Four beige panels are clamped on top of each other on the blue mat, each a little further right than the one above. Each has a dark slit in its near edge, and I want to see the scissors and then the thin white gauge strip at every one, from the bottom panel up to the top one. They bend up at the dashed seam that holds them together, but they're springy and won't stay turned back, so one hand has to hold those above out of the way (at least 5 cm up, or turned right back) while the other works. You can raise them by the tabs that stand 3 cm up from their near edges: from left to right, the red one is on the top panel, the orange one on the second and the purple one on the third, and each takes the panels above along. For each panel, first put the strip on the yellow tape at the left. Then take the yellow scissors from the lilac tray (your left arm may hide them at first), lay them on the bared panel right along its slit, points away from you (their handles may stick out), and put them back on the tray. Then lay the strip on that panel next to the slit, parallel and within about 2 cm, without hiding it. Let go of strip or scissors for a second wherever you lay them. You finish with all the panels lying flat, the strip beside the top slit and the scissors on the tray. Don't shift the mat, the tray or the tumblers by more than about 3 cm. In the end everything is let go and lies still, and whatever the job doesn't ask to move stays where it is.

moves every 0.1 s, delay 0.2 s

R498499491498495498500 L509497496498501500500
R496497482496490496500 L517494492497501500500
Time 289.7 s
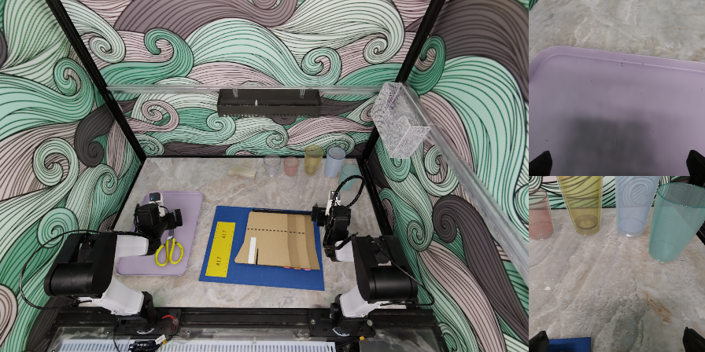C550 R563699379513539591599495489097 L398708375485556581598501518096

R494494471493483494490 L528488488496502500494
R492490466492478493490 L533482486496501499494
R488495462490475492488 L534484484494500499492
R484505458487473491493 L532486483492499499495
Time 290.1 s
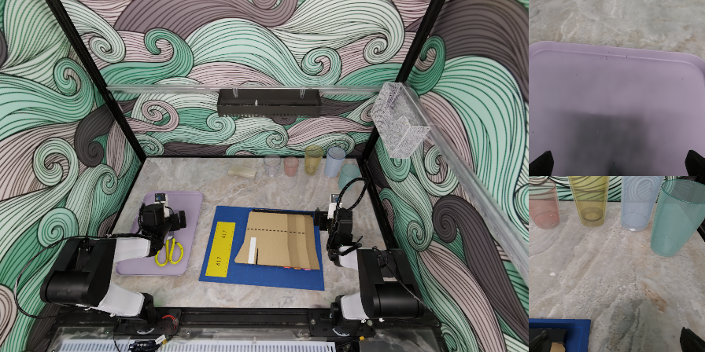C550 R563695372505541591600491498087 L406706372489559580599502512091

R482515455484471491490 L531488484492498499493
R482518453483470491494 L531490483492497499495
R481518452483470491491 L531492481492497499493
R479516452484469492494 L531493481492497499500
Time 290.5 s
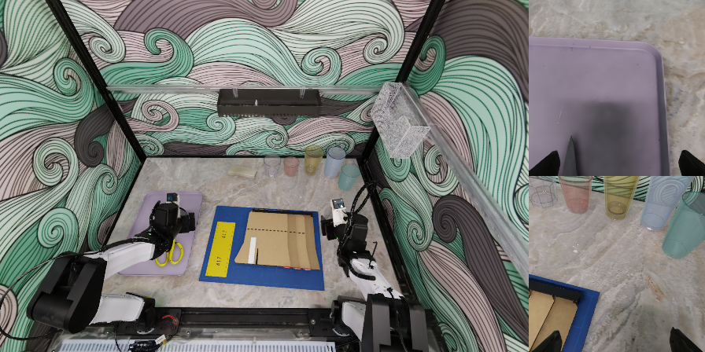C550 R562693362491547588597484518077 L418703368492564576600502508084

R479511453486469492490 L531493482492497499494
R480506455487469492493 L531493482493496499500
R480504454488469493490 L531494482493496500493
R480505453488468493494 L530498482492496500495
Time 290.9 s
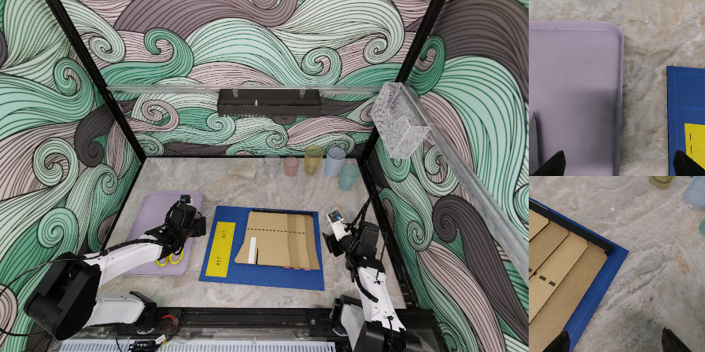C550 R559697349476561576588480544065 L431702362496570571600502504076

R480506450488469494491 L529502482491496501493
R479505449488469494494 L529503482491497501495
R479504449488469495491 L530502481492497501493
R480503450488469496494 L530501481492497501500
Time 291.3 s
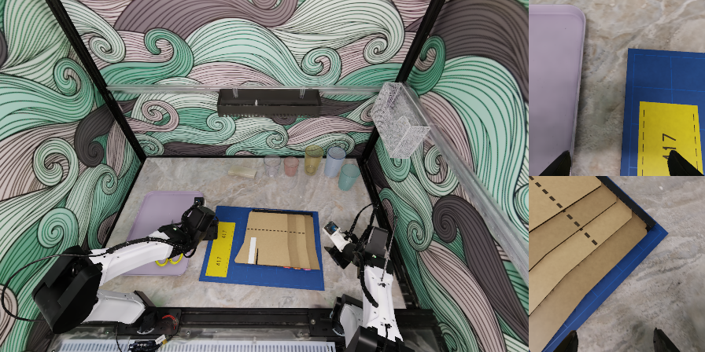C550 R557699338465572561572479566053 L444701356498576565600501502068

R482502455489473497493 L531501481493497501494
R483501460490477499500 L531501482493497501500
R486500470493484501500 L530502482492497502493
R490498479494490502500 L530502482492497502495
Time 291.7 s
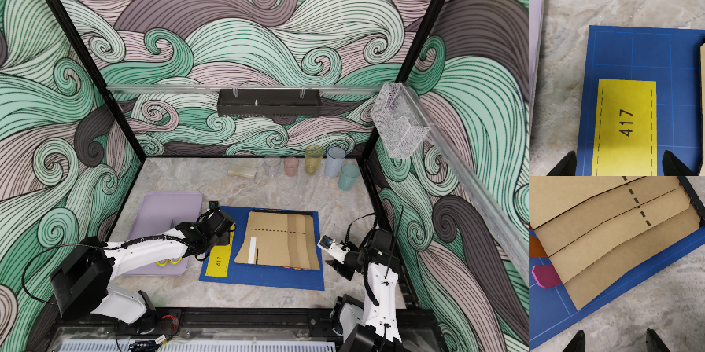C550 R554701325458580543548480585043 L458702350501581559600500498059

R493497486496495502500 L530502482492498502493
R494496490496497502500 L530502480492498502495
R495495492496498503500 L531503479491499502493
R495495492496499503500 L529503479491499502500
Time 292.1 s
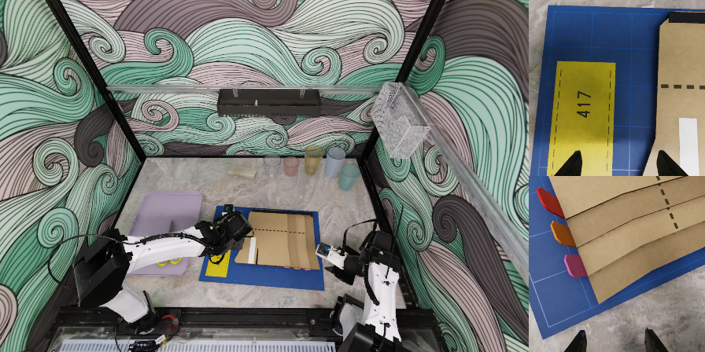C550 R553701322456581538542481589043 L469702346502584554600500497052

R495496493497499502500 L519504484492499502500
R496499494497500502500 L513504485493498502500
R497499496 L511504486493499503500
R498499498 L513502487494499503500
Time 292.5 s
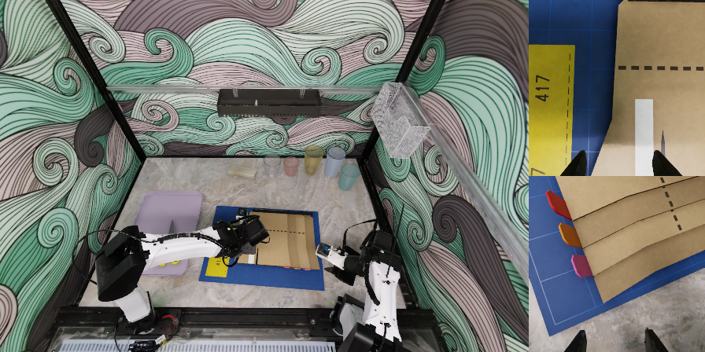C550 R552700321454581536541484590043 L480703341503587549600499496047

L512502488494500502500
L506502490495499502500
L503502491495499503494
L504503491496499503494
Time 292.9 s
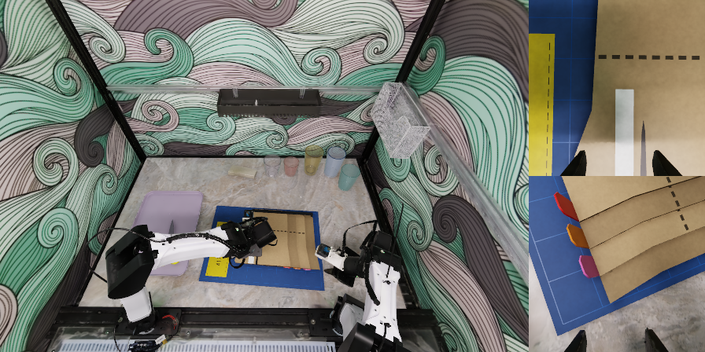C550 R551700320454582534541485590043 L485703339504589546600498495047

L505502492496499503500
L504502491496500503500
L504502492496500503500
L503502493497499503500
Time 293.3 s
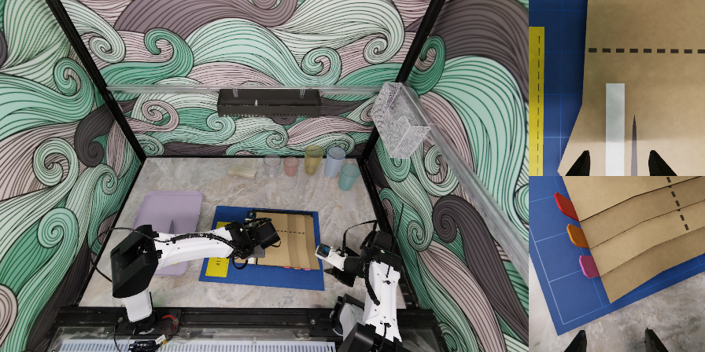C550 R551700320454582534541485590043 L488704338504590544600498495041

L500502494497499503500
L498502494497499503500
L496501495498499503500
L496501496498499503500
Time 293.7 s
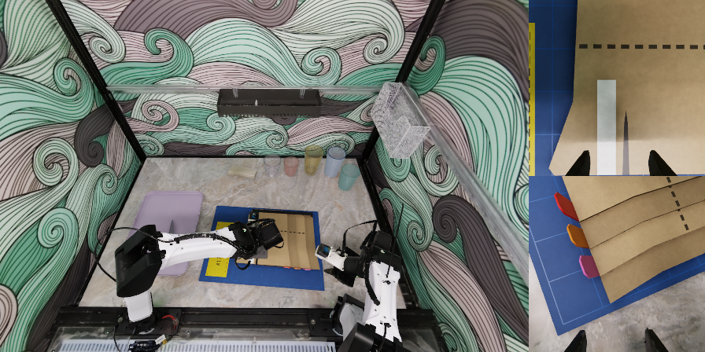C550 R551700320454582534541485590043 L490704337504590543600498494041

L497501496498499503500
L497501496498499503500
L497501497
L497501497
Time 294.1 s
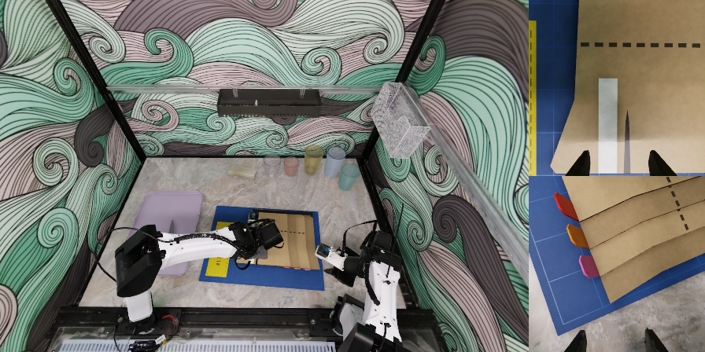C550 R551700320454582534541486590043 L489704336503591542600499495041

L498501498
hold
hold
hold
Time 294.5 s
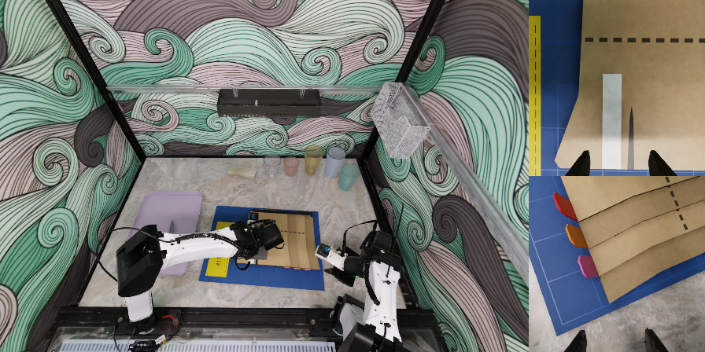C550 R552700320454582535541485590043 L489704336501591541600501495041

hold
L499504502
L498509504500501499500
L497513506
L495517506
L493519507
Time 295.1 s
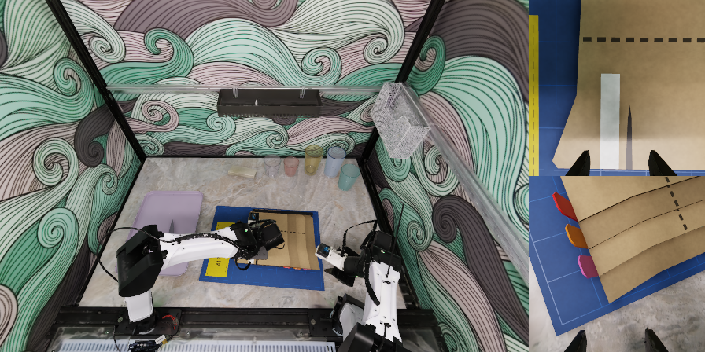C550 R552700320454582535541485590043 L489704335502591541600500495041

L493519508500502500500
L494520508
L496519506
L497515505
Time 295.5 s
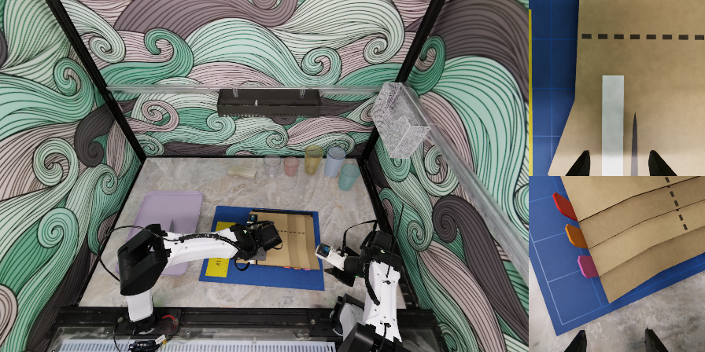C550 R552700320454582535541485590043 L488709336502591540600500495041

L497513504
L497512504
L496513504
L495513503
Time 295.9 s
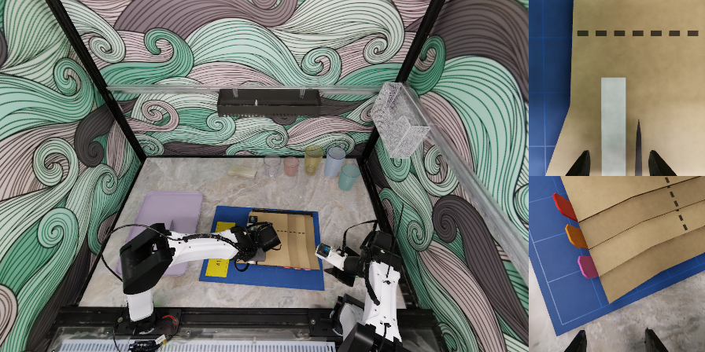C550 R551700320454581535541485590043 L488713337503591540600499494041

L495513503
L495513503
L495511503
L495509503
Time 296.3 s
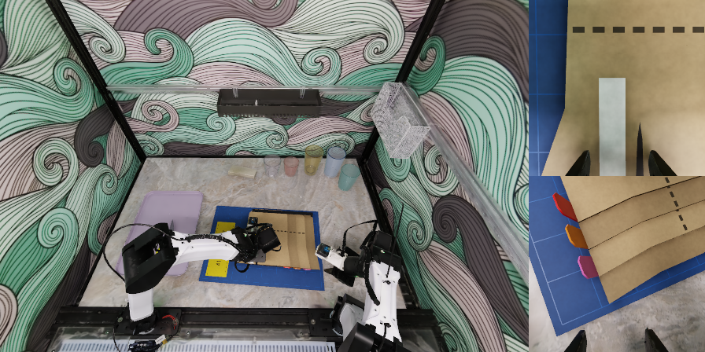C550 R551700320454581535541485590043 L488715337503591540600499494041

L495506503
L495505503
L495505503
L495505503
L495505502
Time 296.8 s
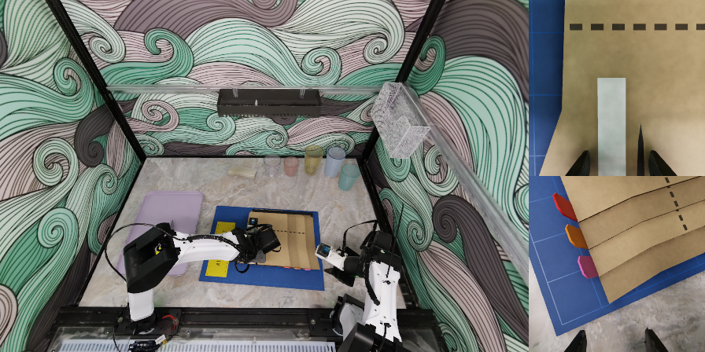C550 R551700320454581535541485590043 L488716337504591540600499494041

L495505502
L495505502
L495505502500500500483
L495506502500500500483
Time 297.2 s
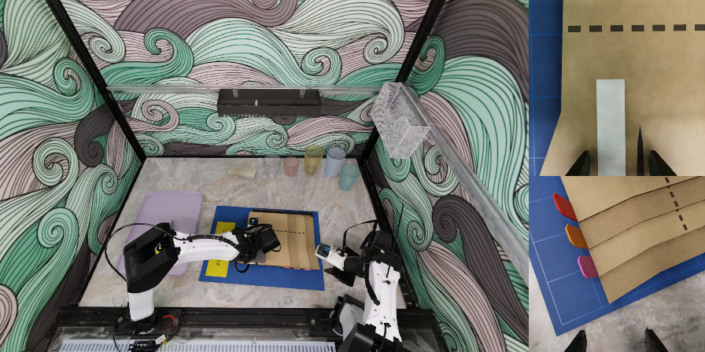C550 R551700320454581535541485590043 L488716337504591541600499493041

L496505501500500500484
L499506499499500499493
L499506498499500499492
L499506498499500499495
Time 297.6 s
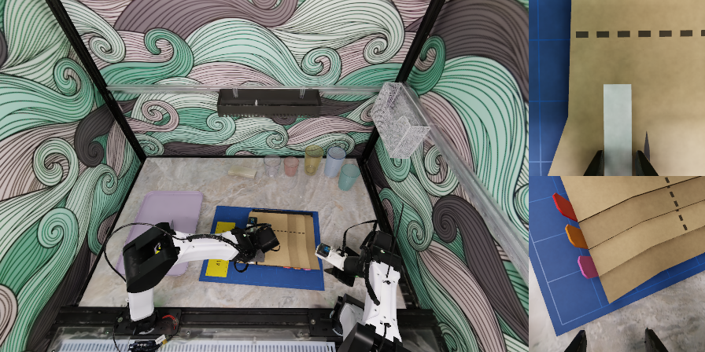C550 R551700320454581535541485590043 L487716339503591542600500493019

L499506498
L499506497
L499506498498500499506
L499506498
L499506497
L499506497
L499506497
L499506497
L499496497
L499486497
L497474498498500500504
L494462498
R494504500502495498500 L487457500
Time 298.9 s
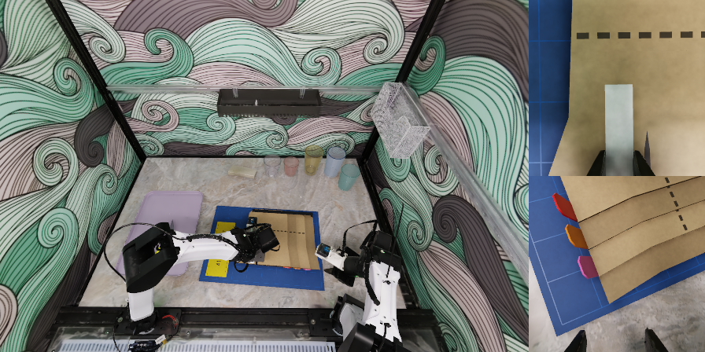C550 R551700320454581535541485590043 L487716338502591541600501493019

R488507499504491495500 L481456502
R481513497506486491500 L469466502
R479519494506485489500 L461478501
R481525494505486487500 L454489499
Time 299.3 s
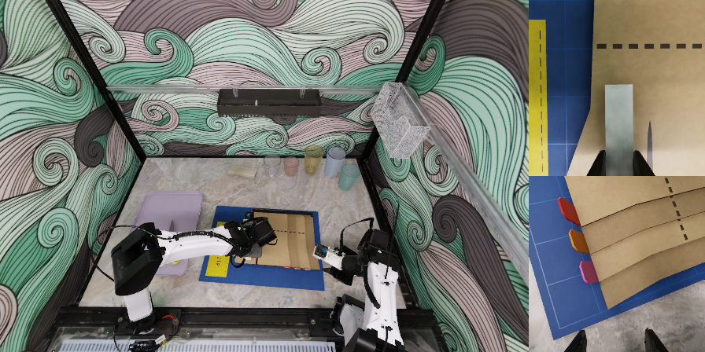C550 R547700321452581535531479593043 L483705339503591541600499494019

R484525497506488486500 L455493500
R487530503505492487500 L458493502
R489532509505495488500 L461493503502503498500
R495532514504501491500 L468499503502503497500
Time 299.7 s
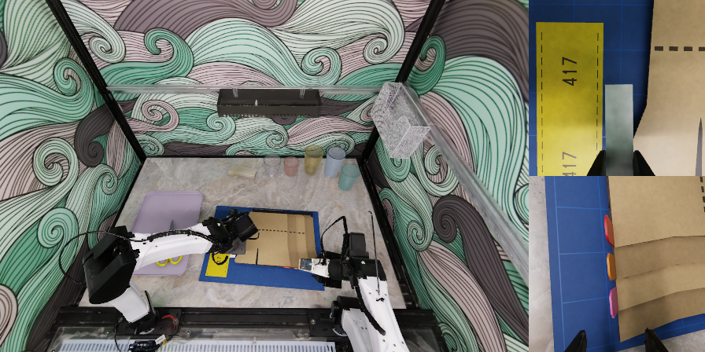C550 R538705317453583530508470595043 L467705339500592539600502496019

R498528518504504493500 L475505503502503497500
R503519517504506495500 L488504503502503497500
R504511514504506496500 L497506503503503497500
R505506510504504497500 L502506504504503496500
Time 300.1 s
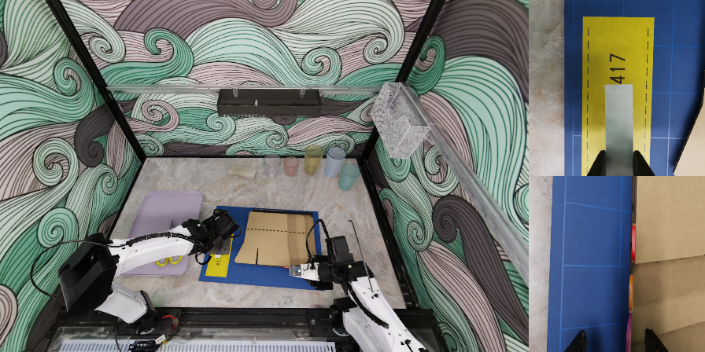C550 R534713318456586528503470595043 L456708339499593538600502496019

R506506506503503497500 L502507504503502496500
R506507503502503496500 L502507504503501497500
R506508502501502496500 L504505505503501497500
R505507502501502497500 L504506504502501498500
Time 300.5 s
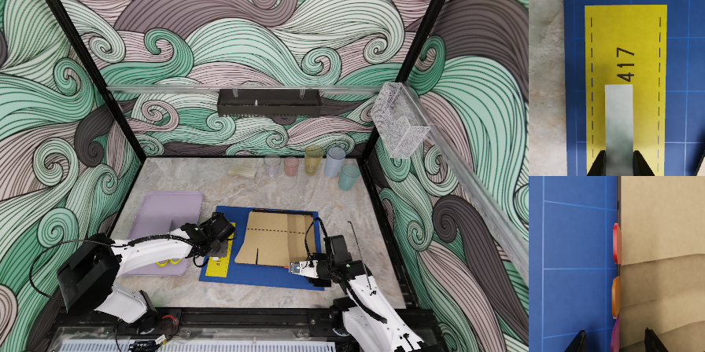C550 R534713320457585531504468595043 L455711339501592538600501494019

R503504502 L502505503
R502502501 L502505502
L501506502
L501505501
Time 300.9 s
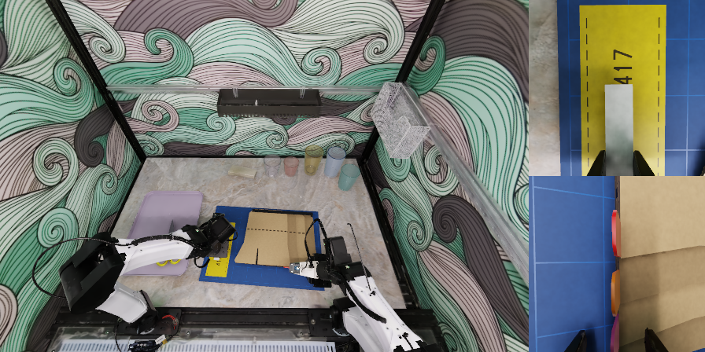C550 R536715321460585533505467594043 L456713340502592539600500494019

L501505501
L501503502
L501502502
hold
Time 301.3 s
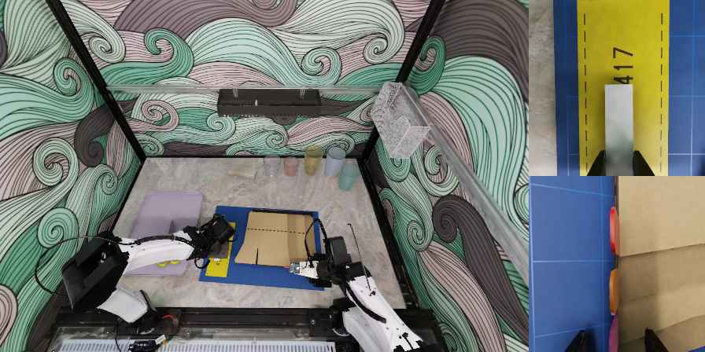C550 R536715321460586533505466594043 L456715340502592540600500494019

hold
hold
hold
hold
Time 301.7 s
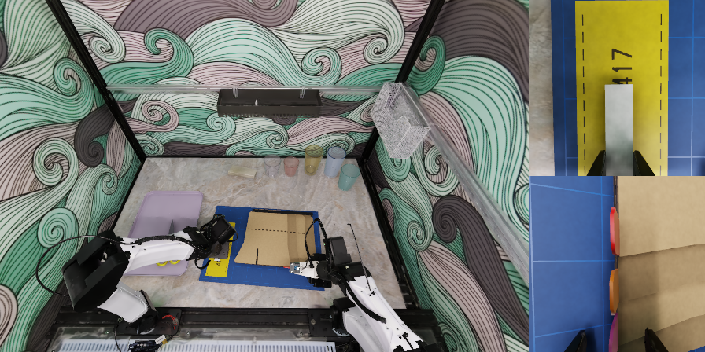C550 R536715321460586533505466594043 L456715340503592540600500494019

hold
hold
R500500499499500500477 L500503500
R500500500500500500477 L500507500
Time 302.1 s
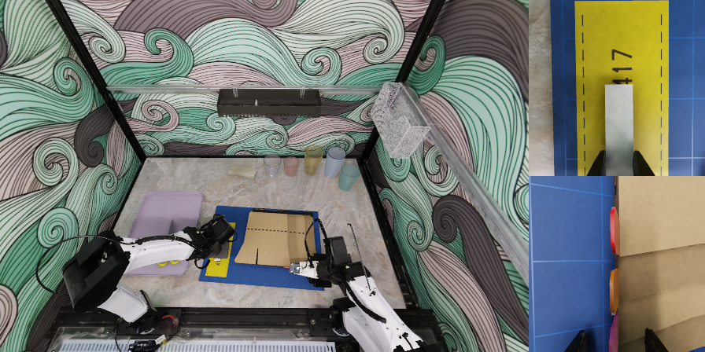C550 R536715321460586533505466594043 L456715340503592540600500493019

R500500500500500500468 L500508500
R499500500500500500480 L501508500
R500500500500500500494 L502505501501500499514
L502502501501500499514
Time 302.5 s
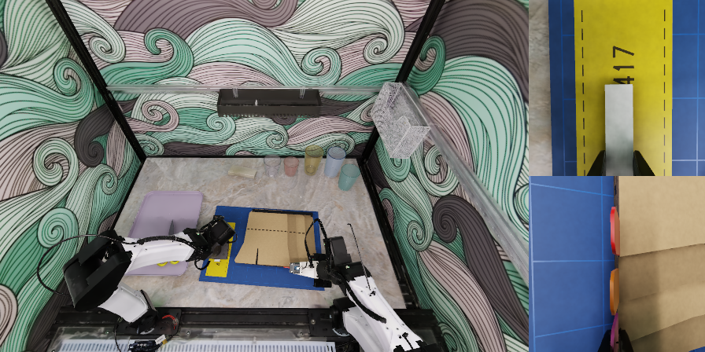C550 R536715321460585533506466594001 L455717340503592540600500493019

L501501501500500500510
hold
hold
hold
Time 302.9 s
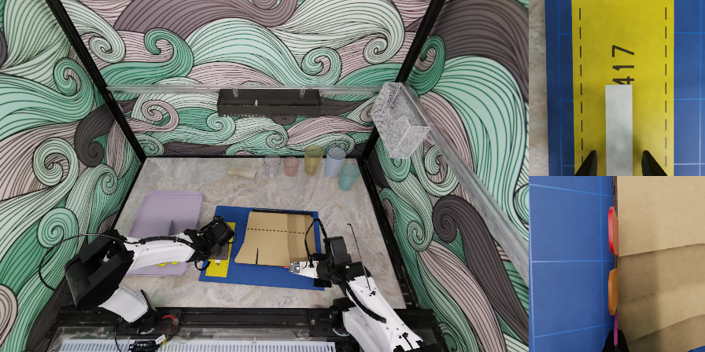C550 R536715321460585533506466594002 L455718340503591540600499493031

R500495499 L501499501500500500509
R500489500 L501499501500500500509
R500481501 L501489501501500500505
R500473503 L501479501
R500467506 L499468501
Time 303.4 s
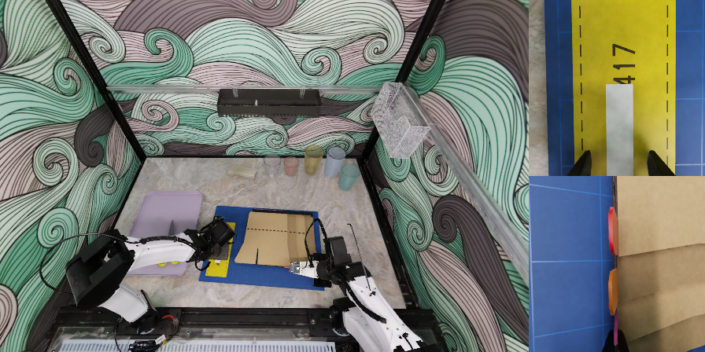C550 R536714321460586533506466594002 L455718340503592540600500493040

R500465507 L497459501501499499500
R500463512 L488463499
R500461516 L479471498499497501500
R501461521 L467483496498496502507
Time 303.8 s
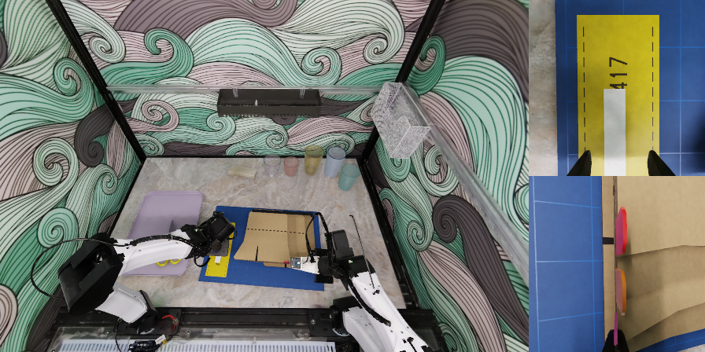C550 R536705322460586532506468595002 L456708342505591542600498494040

R501460526503499500499 L461490496498495502507
R501460532504499500499 L458493497499495501508
R502461537506499500499 L455499494499496502505
R502464543507499500499 L456502494499496502505
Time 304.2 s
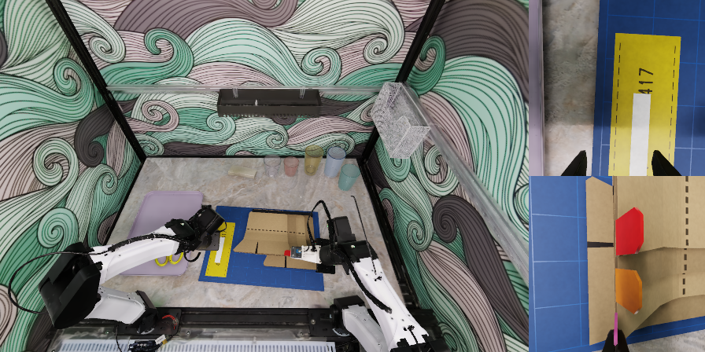C550 R536697327460588527506473596002 L445704343501591542600498501048

R502466547509499500499 L457503495499496502500
R502469551510499499499 L459503496499497501500
R502473553510498499499 L459504497499497501500
R502478553510499500499 L460506496499498501500
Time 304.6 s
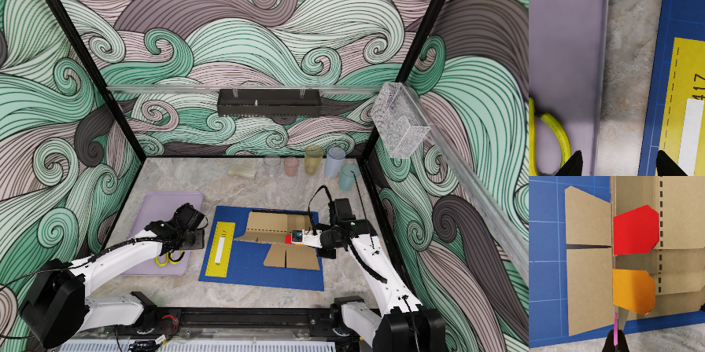C550 R536691335460588524507477597002 L432704343497591541600499509052

R501482552510498500499 L462507497500498501500
R501486551511498500499 L464507498500499500500
R501488551511498500499 L468505501501499500500
R500488542512498500499 L480502502
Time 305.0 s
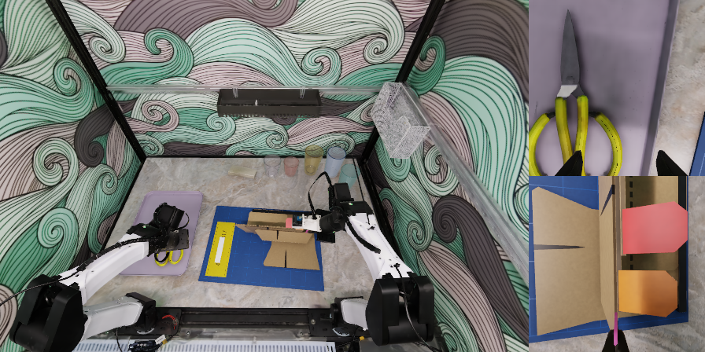C550 R537689346460589523507478597002 L418706342493592539599501516052

R500490539511498500499 L486502502503502500500
R500491537511498500499 L489501502503502499500
R500491535510498500499 L489501502
R499492533510498500499 L495499502503501499500
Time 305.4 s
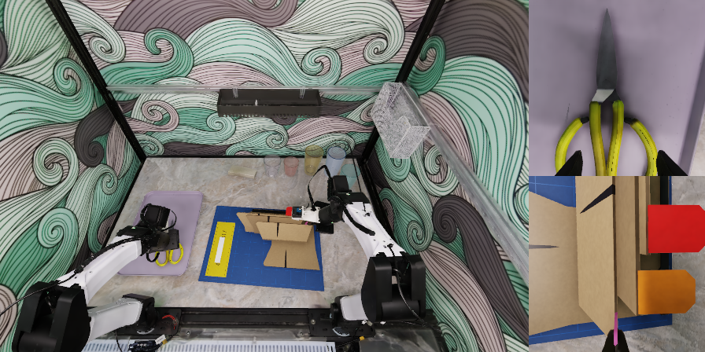C550 R538690354460589524507477597002 L409708342491592538598501519052

R499492530510499500499 L500499502503502500500
R499493528510499500499 L502499501502502500500
R499493527509499500499 L502499501
R500493525508499500499 L502499501
